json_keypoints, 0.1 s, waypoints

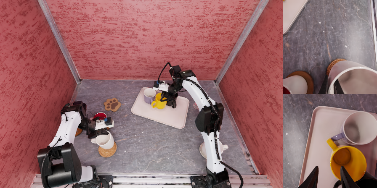R 456 -78 146, 6 49 -87, 98 -18 -3, 39. L 221 247 138, 5 -61 -79, -100 -8 0, 11. Camera -119 62 883, 63 0 -77, 0 -100 1
{"right": {"points": [448.7, -136.0, 250.3, 427.3, -72.5, 146.4, 485.7, -83.0, 144.9]}, "left": {"points": [215.3, 320.7, 232.4, 205.9, 245.9, 137.8, 236.7, 248.4, 137.8]}}

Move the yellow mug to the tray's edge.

{"right": {"points": [449.6, -136.6, 250.9, 429.0, -72.5, 147.2, 487.5, -83.8, 145.7]}, "left": {"points": [216.1, 319.9, 232.7, 211.5, 245.4, 138.2, 231.4, 246.9, 138.2]}}
